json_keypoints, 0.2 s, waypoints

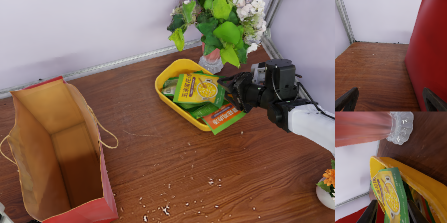R 510 -290 96, 73 41 -54, -45 -31 -84, 44. L 365 304 113, 98 2 -20, 3 -100 4, 93. Camera 154 -3 774, 44 -14 -89, -31 -95 -1
{"right": {"points": [422.4, -338.6, 161.0, 524.9, -279.7, 122.5, 495.9, -299.8, 68.6]}, "left": {"points": [247.4, 300.9, 137.4, 366.7, 247.0, 115.3, 363.1, 360.3, 110.7]}}

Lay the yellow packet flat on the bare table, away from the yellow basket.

{"right": {"points": [426.6, -338.0, 158.4, 530.5, -282.3, 119.1, 501.2, -302.5, 65.6]}}
